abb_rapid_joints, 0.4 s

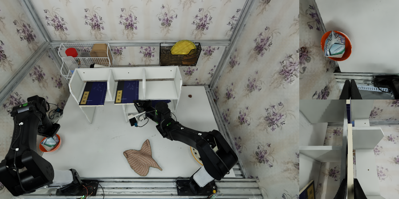R joints 35 90 49 39 -15 -89, 358 12 259, 63 78 -2, 2 1 100, 8. L joints 26 79 75 -79 -11 39, 207 440 183, 4 23 -97, -20 -95 -24, 0. Camera -138 -65 864, 65 0 -76, 0 -100 0
T_ROB_R: MoveAbsJ [35.2,90.4,48.7,39.4,-15.0,-89.4], vmax, fine, tool0;
T_ROB_R: g_MoveTo 8.1;
T_ROB_L: MoveAbsJ [25.7,78.9,75.2,-78.8,-11.1,38.5], vmax, fine, tool0;
T_ROB_L: g_MoveTo 0.0;

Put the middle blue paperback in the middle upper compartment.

T_ROB_R: MoveAbsJ [34.5,92.2,49.9,39.8,-16.0,-89.5], vmax, fine, tool0;
T_ROB_R: g_MoveTo 0.0;
